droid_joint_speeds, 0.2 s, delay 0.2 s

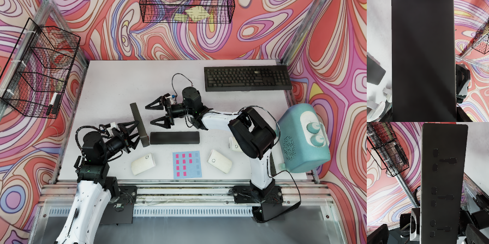R joints 42 115 66 40 -56 103, 283 138 193, -14 99 -8, -33 -12 -94, 80. L joints -4 24 14 -6 38 -97, 223 185 191, 72 -66 -21, 35 9 93, 57. Camera -142 -2 945, 46 1 -89, 0 -100 -1

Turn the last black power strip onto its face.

[-0.18, -0.35, -0.11, -0.81, -0.09, -0.58, 0.13, 0.44, 0.20, 0.29, -0.70, 0.18, 0.68, 0.83]
